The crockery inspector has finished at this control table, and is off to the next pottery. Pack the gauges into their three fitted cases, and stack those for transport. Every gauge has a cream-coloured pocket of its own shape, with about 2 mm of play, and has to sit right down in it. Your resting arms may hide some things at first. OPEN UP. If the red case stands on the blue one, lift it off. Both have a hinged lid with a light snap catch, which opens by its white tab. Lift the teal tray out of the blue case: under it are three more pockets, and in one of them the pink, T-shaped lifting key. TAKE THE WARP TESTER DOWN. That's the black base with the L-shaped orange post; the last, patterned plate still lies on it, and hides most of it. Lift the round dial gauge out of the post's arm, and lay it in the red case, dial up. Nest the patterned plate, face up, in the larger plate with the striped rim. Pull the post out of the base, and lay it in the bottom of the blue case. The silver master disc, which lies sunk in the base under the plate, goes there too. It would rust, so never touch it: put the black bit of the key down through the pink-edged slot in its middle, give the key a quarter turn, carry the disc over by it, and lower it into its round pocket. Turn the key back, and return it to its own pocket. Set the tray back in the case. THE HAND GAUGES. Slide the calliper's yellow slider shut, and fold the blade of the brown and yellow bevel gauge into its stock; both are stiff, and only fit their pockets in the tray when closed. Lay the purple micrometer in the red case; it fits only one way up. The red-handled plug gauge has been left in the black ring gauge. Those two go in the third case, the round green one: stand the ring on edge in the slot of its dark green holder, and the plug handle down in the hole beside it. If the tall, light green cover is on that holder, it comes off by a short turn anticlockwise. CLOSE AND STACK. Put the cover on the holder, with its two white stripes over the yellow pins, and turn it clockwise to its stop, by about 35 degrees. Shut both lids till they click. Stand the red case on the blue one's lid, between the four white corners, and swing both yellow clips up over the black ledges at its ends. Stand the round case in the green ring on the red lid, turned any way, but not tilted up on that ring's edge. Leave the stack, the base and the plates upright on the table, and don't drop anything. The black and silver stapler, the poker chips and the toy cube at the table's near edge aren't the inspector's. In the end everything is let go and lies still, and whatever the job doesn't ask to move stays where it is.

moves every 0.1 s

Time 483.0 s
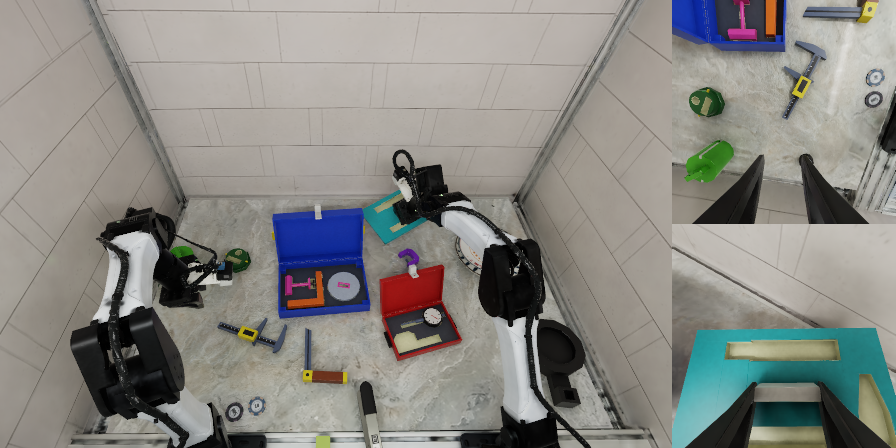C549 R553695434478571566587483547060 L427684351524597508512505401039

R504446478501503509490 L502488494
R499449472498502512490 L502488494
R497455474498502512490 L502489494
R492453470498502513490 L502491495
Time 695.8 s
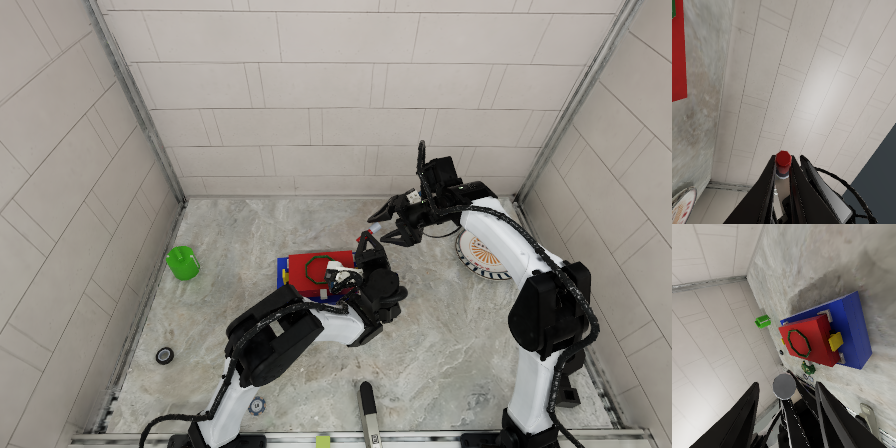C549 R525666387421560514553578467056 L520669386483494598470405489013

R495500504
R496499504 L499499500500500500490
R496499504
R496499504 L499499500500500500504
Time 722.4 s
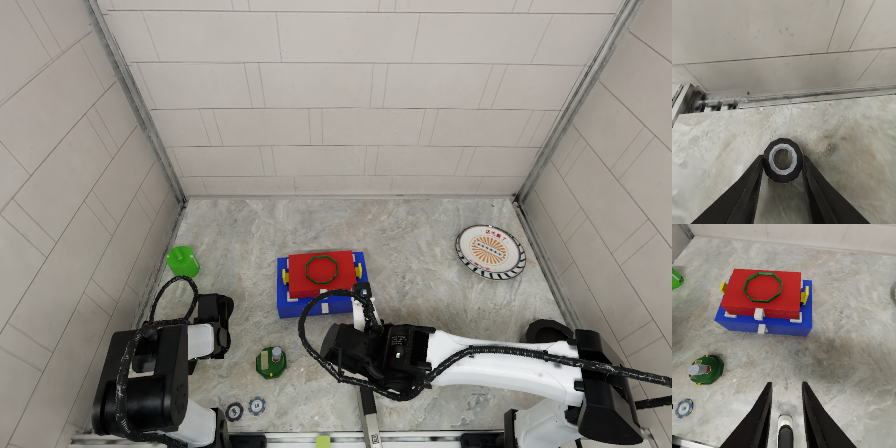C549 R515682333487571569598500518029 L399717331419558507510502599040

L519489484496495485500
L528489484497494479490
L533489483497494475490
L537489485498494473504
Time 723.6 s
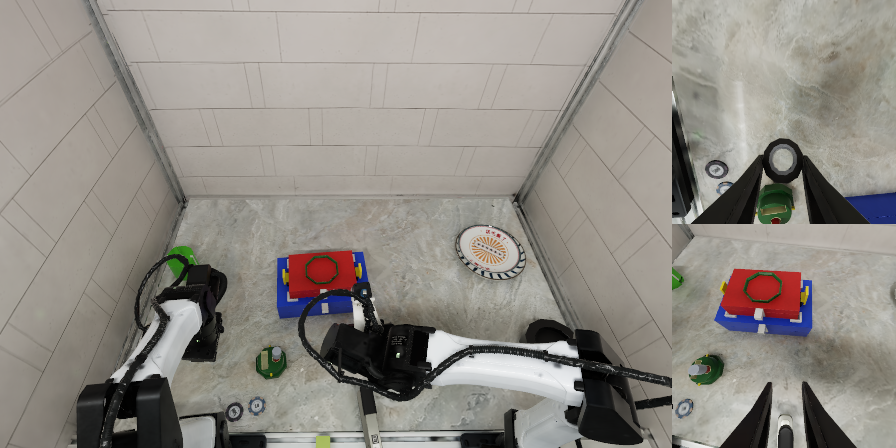C549 R515682333487571569598500518029 L428707330478598504497496600040

L545492494502494470500
L544491495502494469490
L545491495502494469490
L545491496502494469504
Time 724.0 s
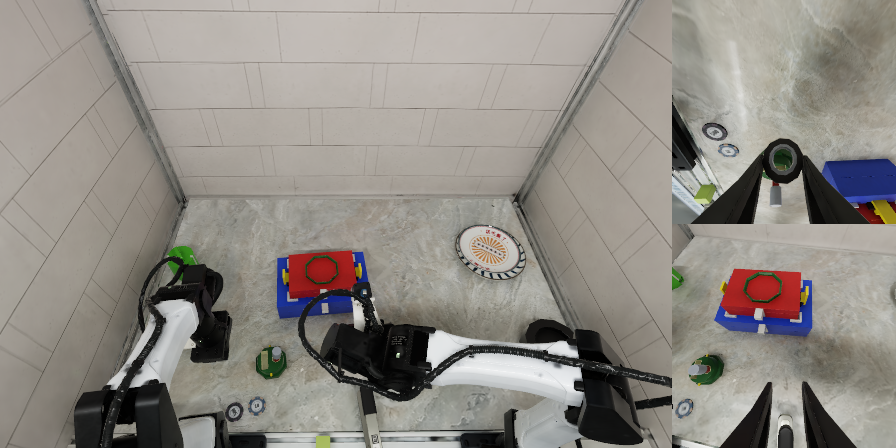C549 R515682333487571569598500518029 L441705329510599505491496600040

L546490497502494469500
L545490496502494468490
L545490494501494468490
L544493493500494469504
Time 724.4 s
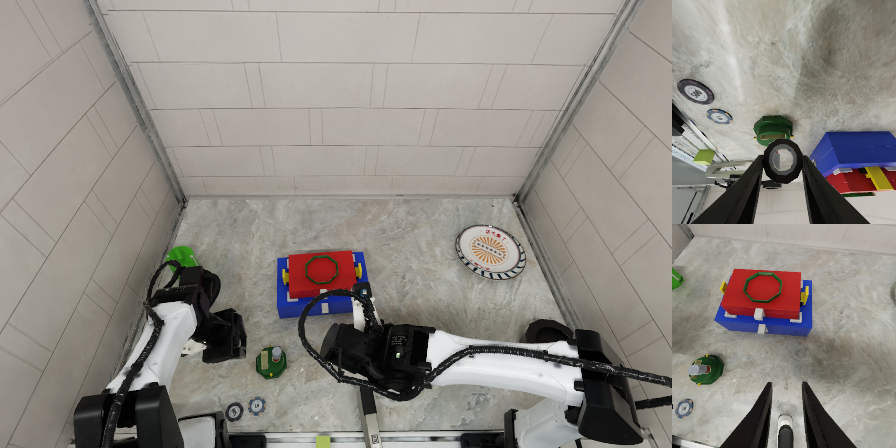C549 R515682333487571569598500518029 L452703329536593508486497599040

L540494493500495472500
L535494495501496476490
L523499496501497484490
L514503497501498490504
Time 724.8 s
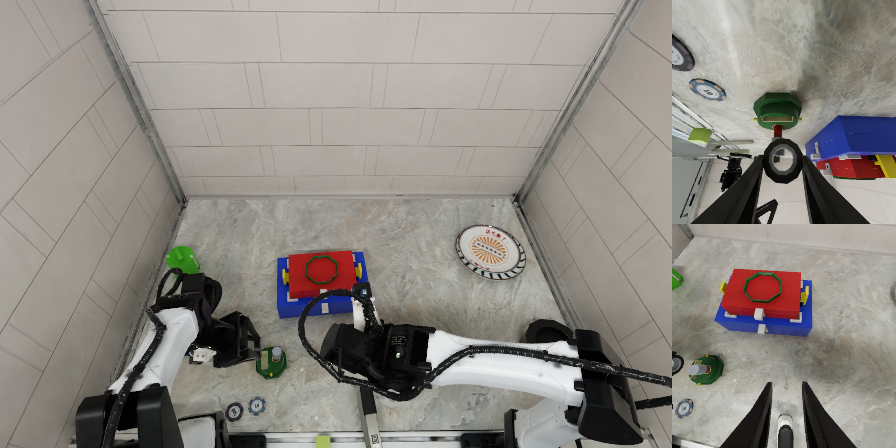C549 R515682333487571569598500518029 L459703329552585510483499599040

L508506496500499495500
L507505496500499496490
L506506495499499496490
L506508493498499497504
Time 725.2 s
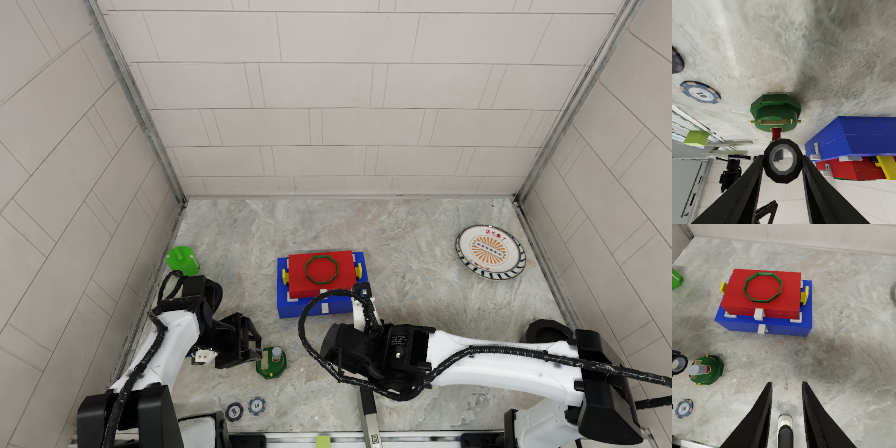C549 R515682333487571570598500518029 L460704329553584511483497599040

L506509491497499497500
L506510491496499497490
L505508492496499497490
L505505493497499497504
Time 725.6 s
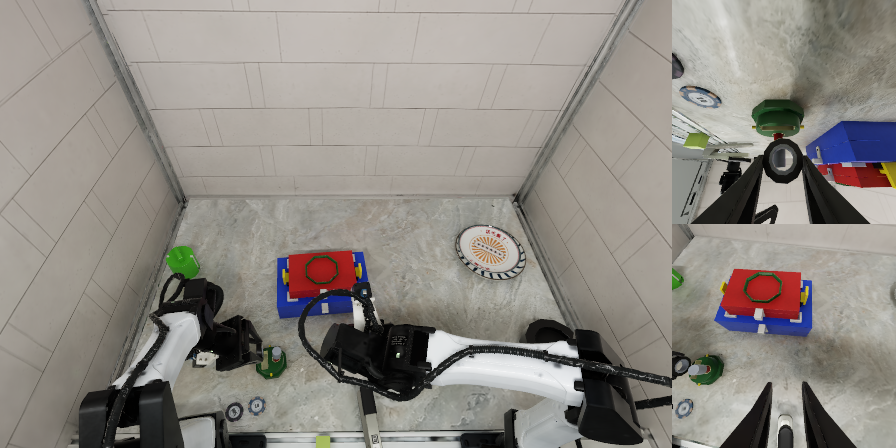C549 R515682333487571570598500518029 L460706328553584510483498599040

L505503493497499497500
L505503493498499497490
L506503493497499497490
L506503493497499497504
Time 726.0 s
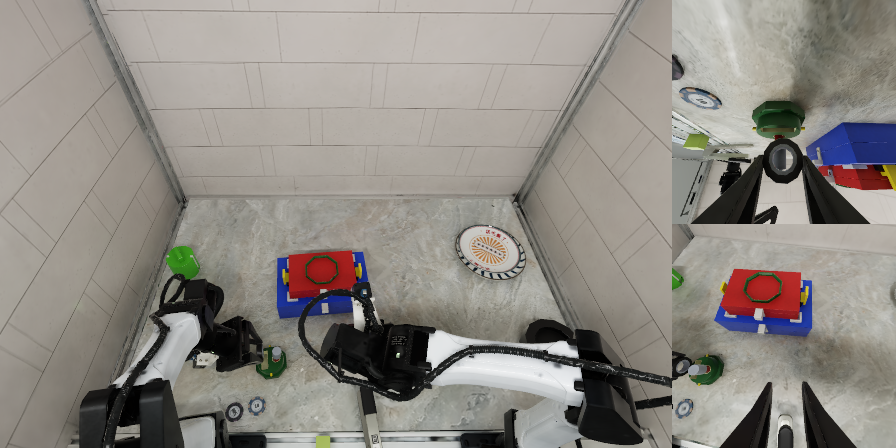C549 R515682333487571570598500518029 L460707328553584510483499598040

L505501494498499497500
L504499496499499498490
L503499498
L502498500500500499504
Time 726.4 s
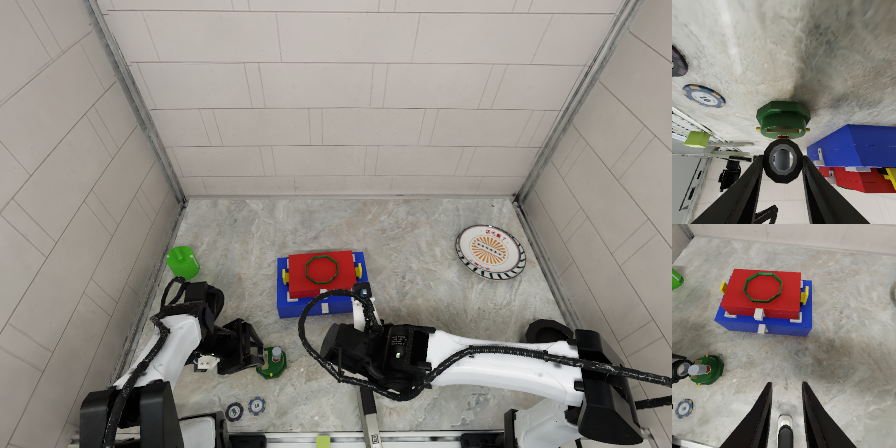C549 R515682333487571570598500518029 L460707327554583509481501598040

hold
L501499499500501500490
hold
L500500499500500500504
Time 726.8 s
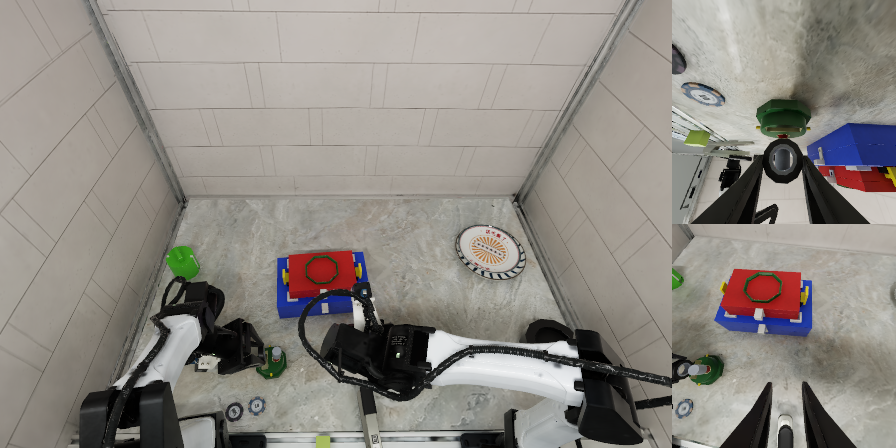C549 R515682333487571570598500518029 L461707327555583509482501598040

hold
L499500500500500500490
L499502501
L499505502501500499504
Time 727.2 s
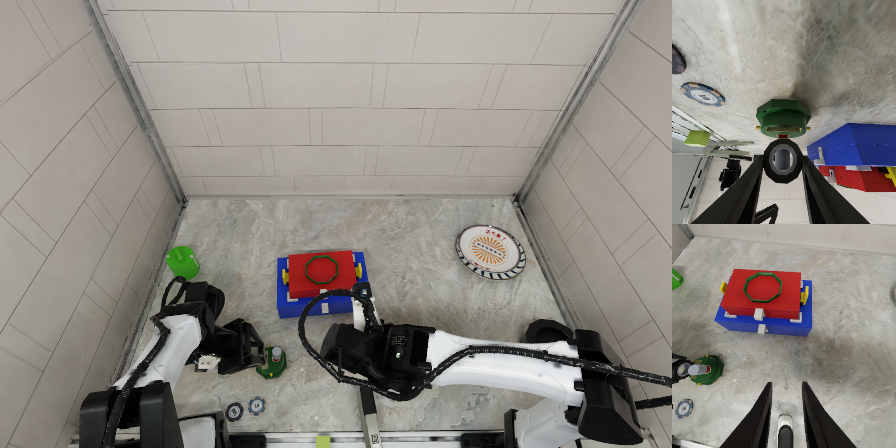C549 R515682333487571570598500518029 L461707327555583509482501598040

L499508501
L499510499499500499490
L499508500
L499505502500501499504
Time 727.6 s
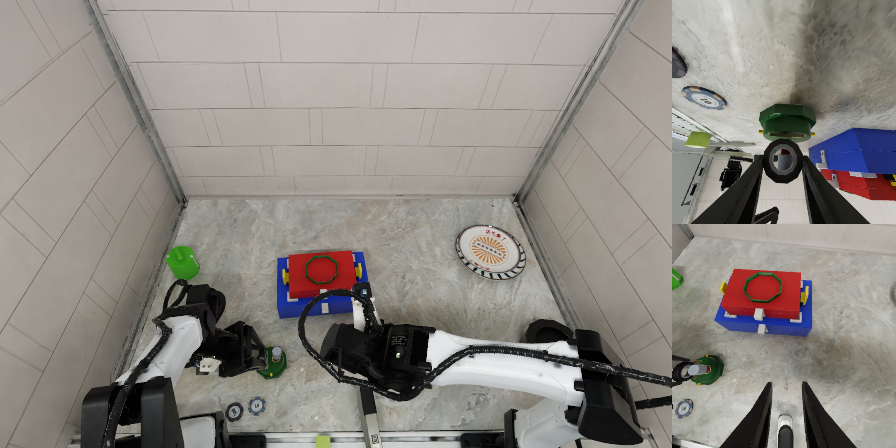C549 R515682333487571570598500518029 L461709326556583508482503598040

L499503503
L499502502501501500490
L498502502
L498502502501500500504
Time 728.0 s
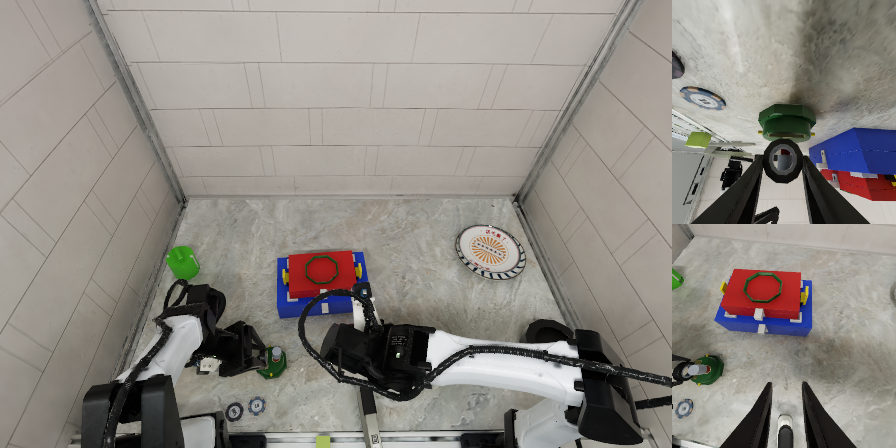C549 R515682333487571570598500518029 L461709326556582508482503598040

L498502502
L499502502501500500490
hold
L500501500500500500504
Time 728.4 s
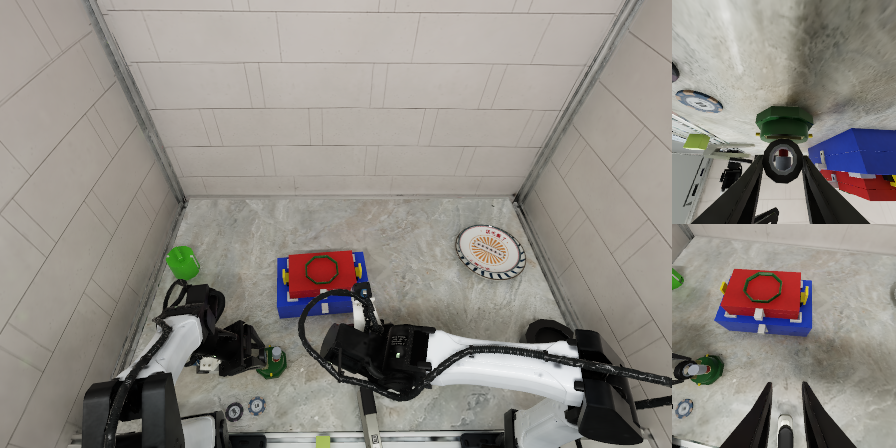C549 R515682333487571570598500518029 L461709327556582509482502598040

hold
L500500499500500500490
L500502501
L499504502501500500504
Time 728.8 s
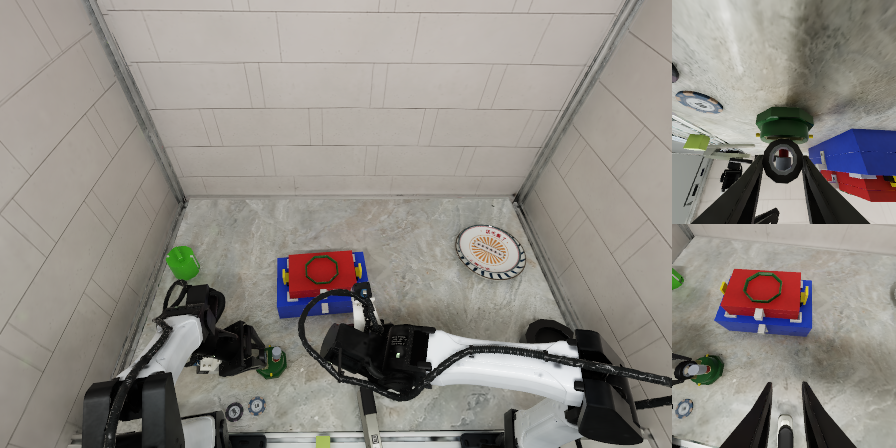C549 R515682333487571570598500518029 L461710327556582509483502598040

L499505502
L499506502501500500490
L500506502
L500508501500500500504
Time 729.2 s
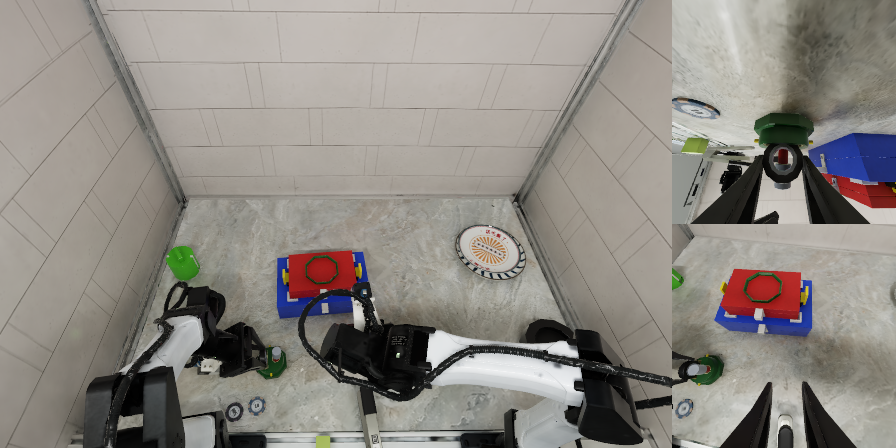C549 R515682333487571570598500518029 L461712327556582509483502598040

L500508500
L500508500500500500490
L500504501
L499502501500500501504
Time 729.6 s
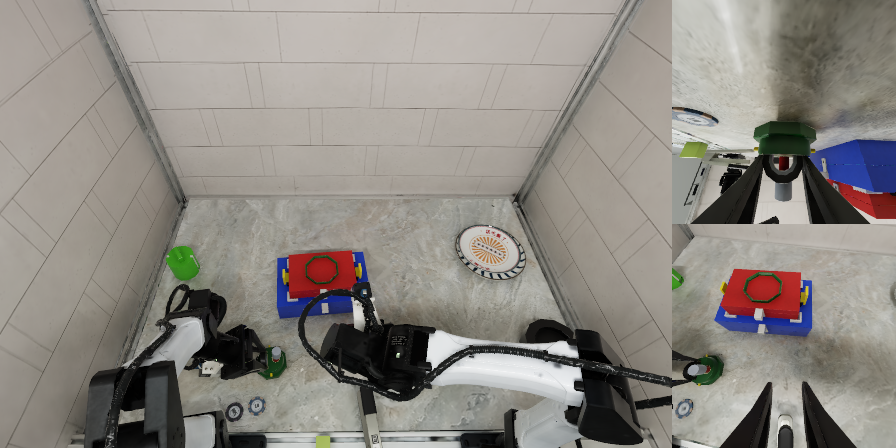C549 R515682333487571570598500518029 L461714326556582508483502598040

hold
L499500501500500501490
L499500501500500501514
L499500501500500501509
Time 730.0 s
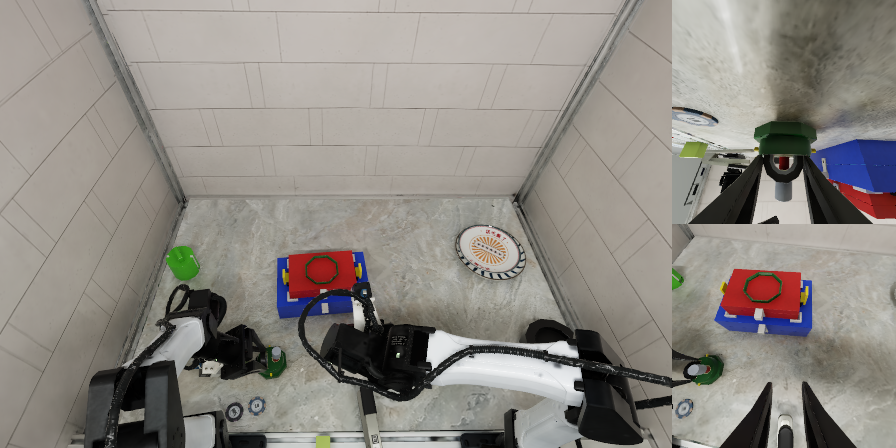C549 R515682333487571570598500518029 L461714326557582508483502598046

L499500501500500501505
hold
hold
hold
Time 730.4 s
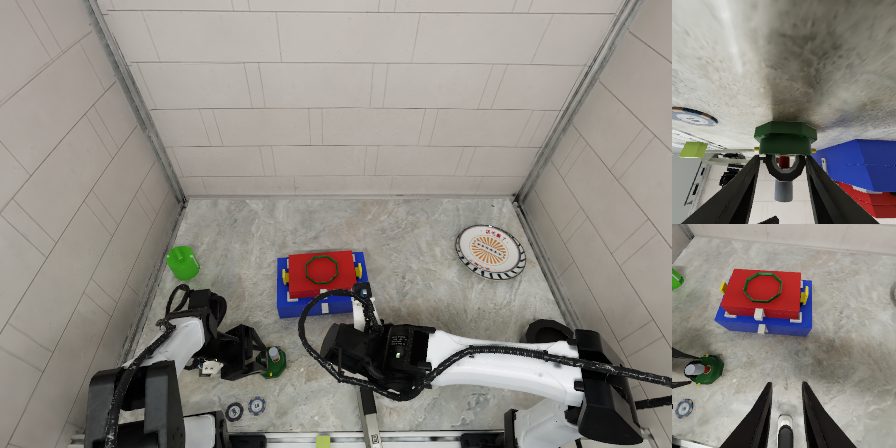C549 R515682333487571570598500518029 L461714327557582508483502598048

hold
L497492496498500500500
L496484491496501500500
L494471489495501500500
L492461489496501500500
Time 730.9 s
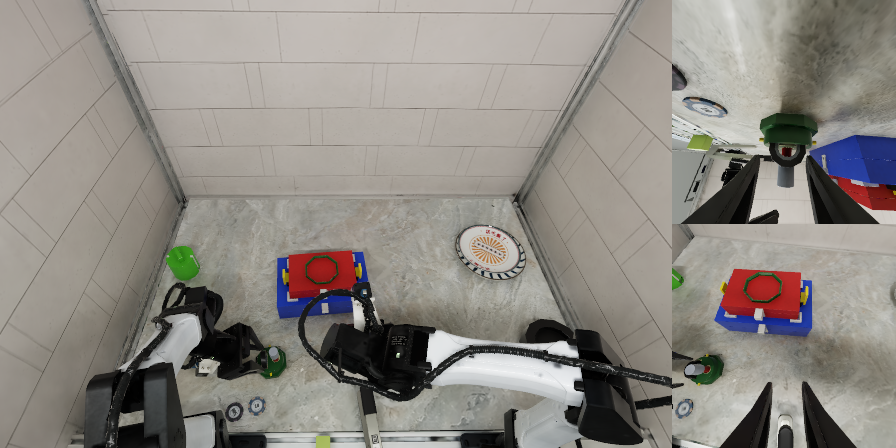C549 R515682333487571570598500518029 L460710326557582506482504598048

L486466498501505506540
L480477506504509513540
L475487515506513518524
L471491522508514521500
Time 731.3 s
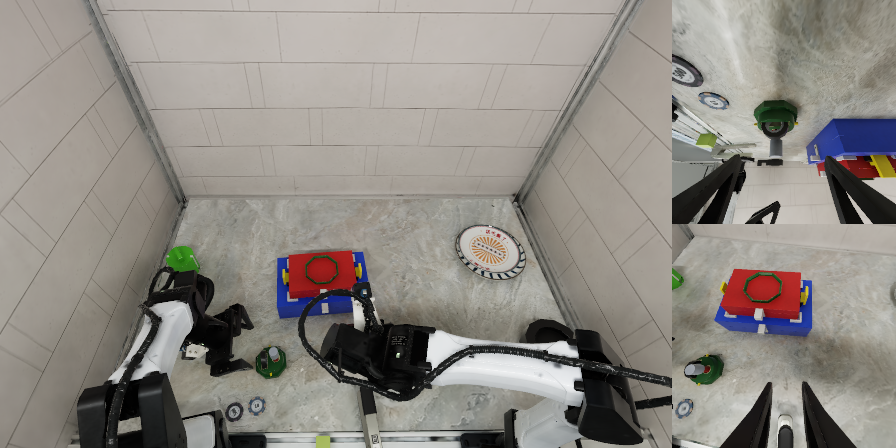C549 R515682333487571570598500518029 L454702330547588508489497599089

L467494528509515523500
L466495530510516524500
L475497522507512518500
L474497525508513518500
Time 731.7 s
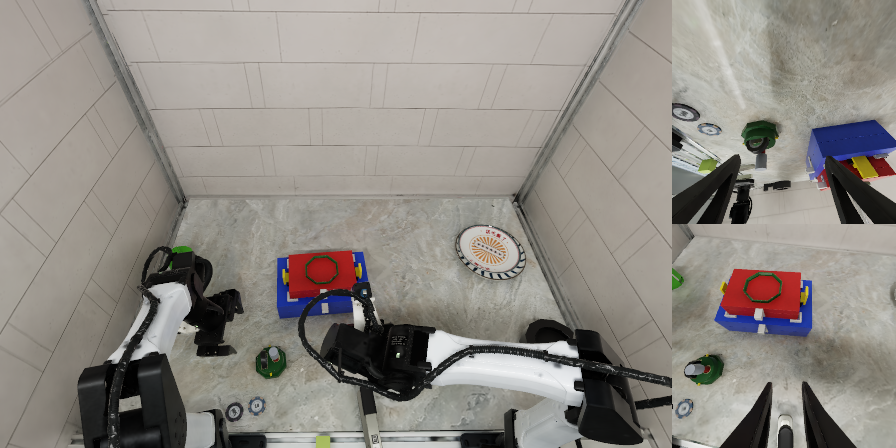C549 R515682333487571570598500518029 L445701338531595510502489599089

L472497529509514520500
L477496525508512516500
L475495530510513518500
L472495532511514520500
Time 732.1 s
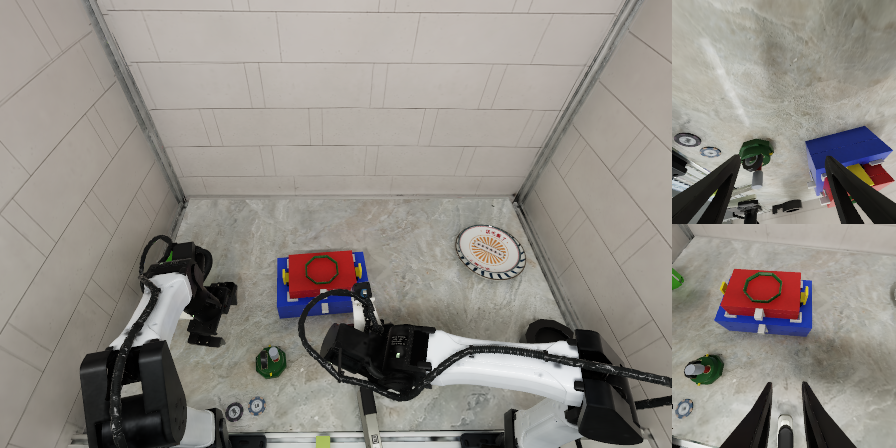C549 R515682333487571570598500518029 L439701344518598512515485598089

L467495539512515523500
L464495544514516525500
L462494546514517526500
L461492547515517527500
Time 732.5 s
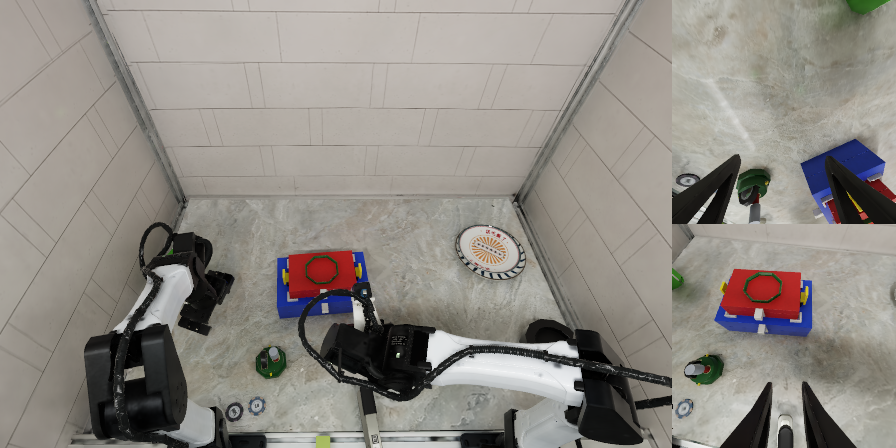C549 R515682333487571570598500518029 L431702352503598518529482594089

L460491548515517527500
L460489549516517528500
L459488551516517528500
L459487552517517528500
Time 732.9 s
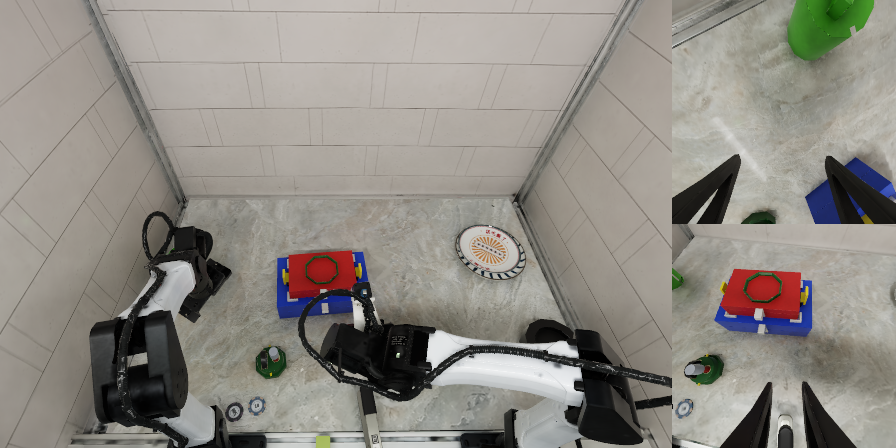C549 R515682333487571570598500518029 L422704363486595529549481585089

L459486551517516528500
L458485550517515529500
L459486548516515529500
L461489545515515528500
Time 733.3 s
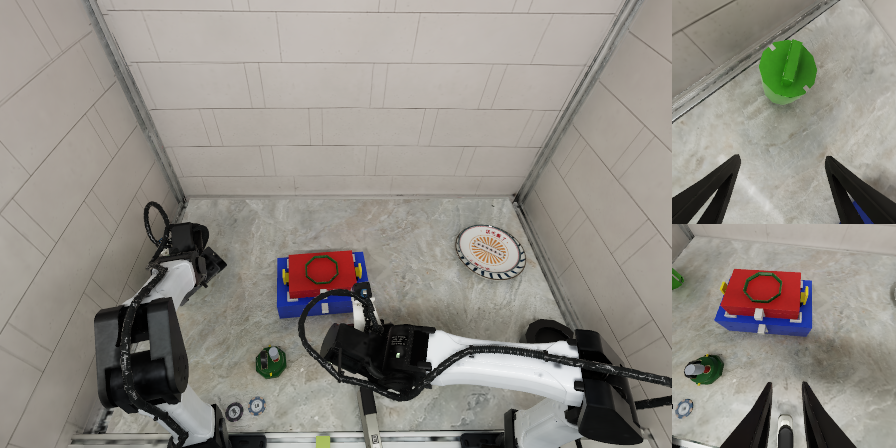C549 R515682333487571570598500518029 L412703377471584545568485572089

L469489534512510522500
L471486531512509520500
L474484530512508519500
L474485528512508518500
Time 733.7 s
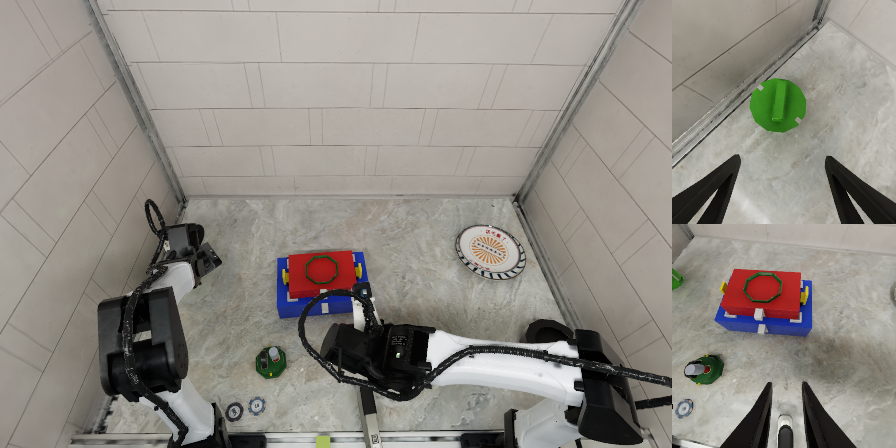C549 R515682333487571570598500518029 L405703384464576554576491564089

L478488523510506516500
L481490519509505513500
L483491516508503511500
L484493514507502510500
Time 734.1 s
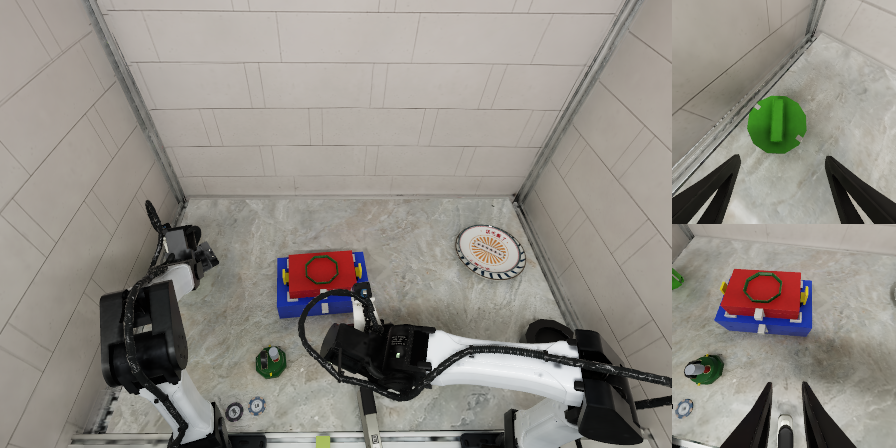C549 R515682333487571570598500518029 L402704388461571558580496559089

L485494512507502509500
L485494511506502508500
L485494511506501508500
L487493511507501507500
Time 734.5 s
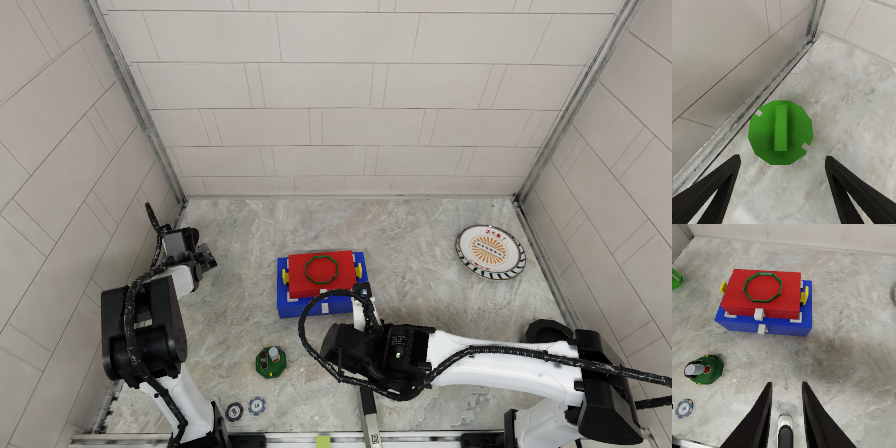C549 R515682333487571570598500518029 L399707389459570559582499558089

L490491510507501506500
L491489509507500505500
L492488508506500504500
L492489507506500504500
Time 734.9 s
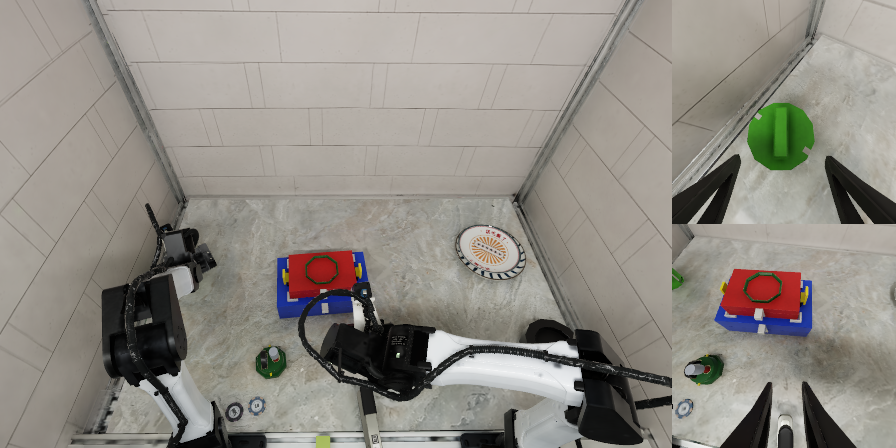C549 R515682333487571570598500518029 L399707390459569560582500557089

L493489507506500504500
L493489507506500504500
L494490506505500503500
L496492505504500502500
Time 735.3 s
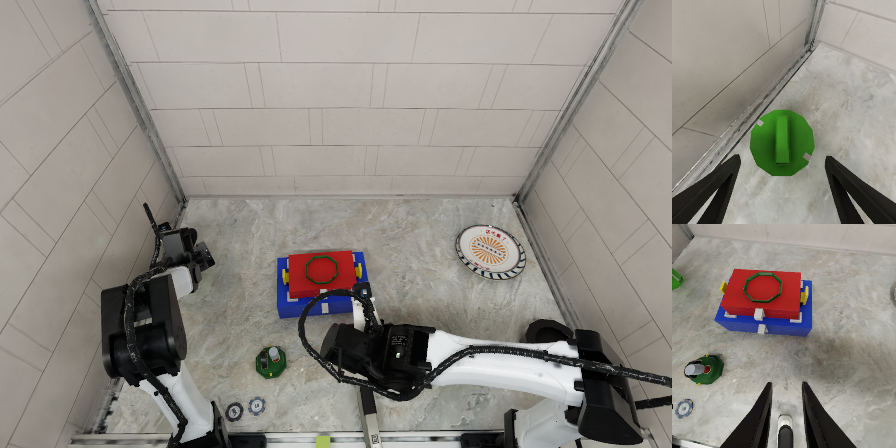C549 R515682333487571570598500518029 L398705391458566562582500557089

L497495503503500502500
L499497502
hold
hold
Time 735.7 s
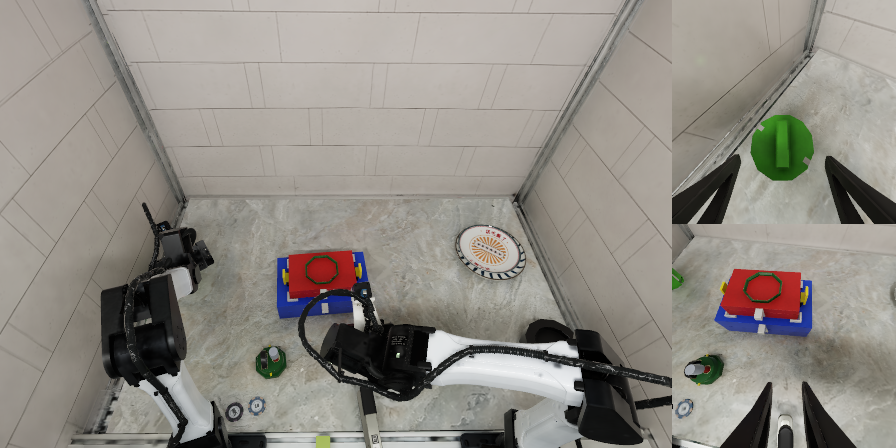C549 R515682333487571570598500518029 L397704392457564564583499556089

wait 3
L497503504
L494505509500499500500
L492507512
L492502512
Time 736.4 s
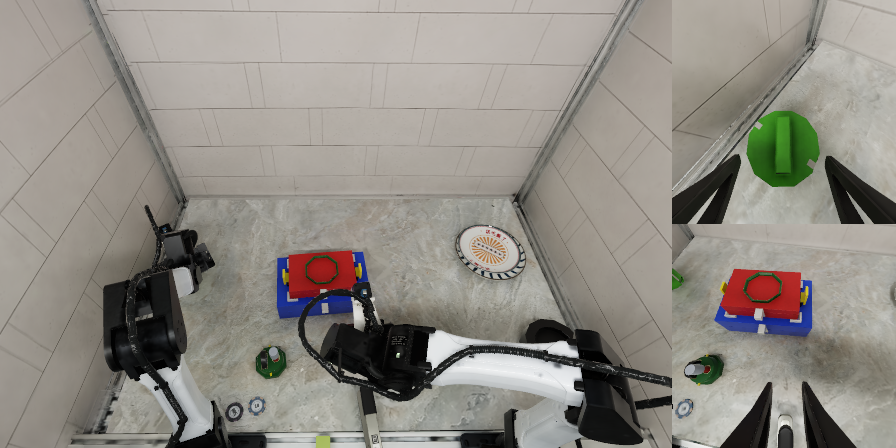C549 R515682333487571570598500518029 L397709392457566561582501557089

L492495513504499501500
L492492514505499501500
L492494515504499501500
L491497515
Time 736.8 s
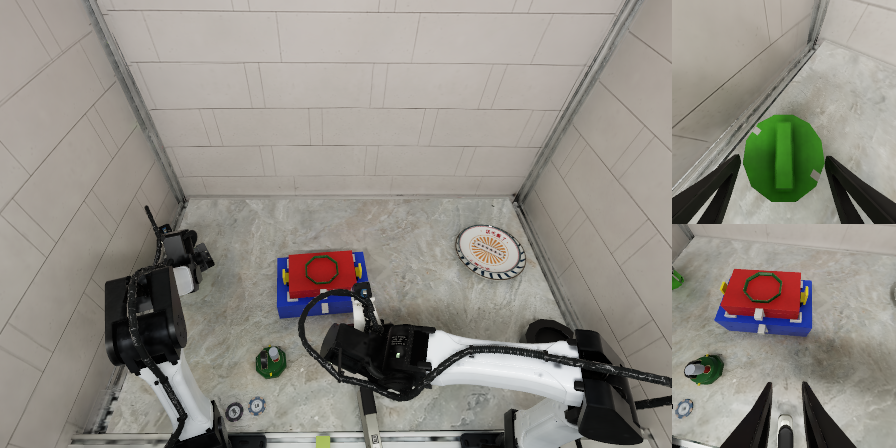C549 R515682333487571570598500518029 L395710393457566562582500557089

L492497514
L492496513
L494493511
L495491510
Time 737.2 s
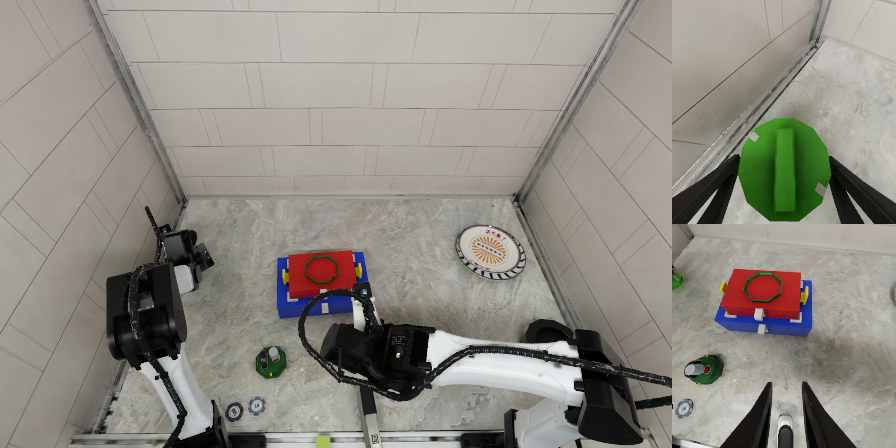C549 R515682333487571570598500518029 L394712394456566561582501558089

L495490509
L495490509
L496490509
L497492508
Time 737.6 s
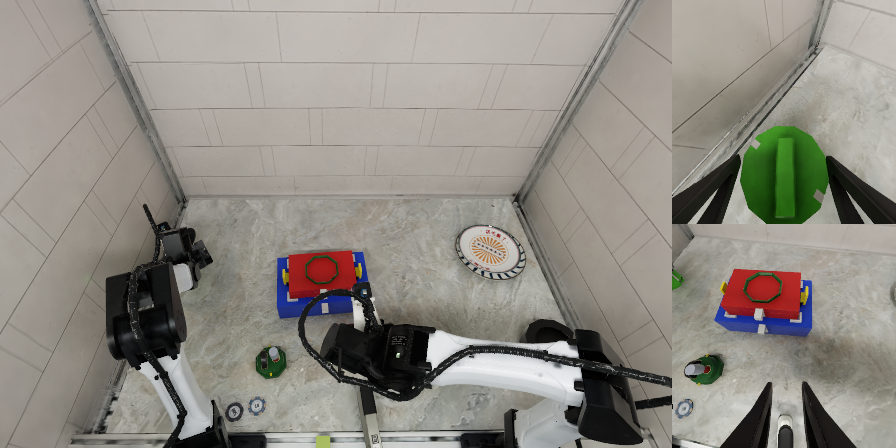C549 R515682333487571570598500518029 L393710396456564563582500558089

L499497504
hold
hold
hold
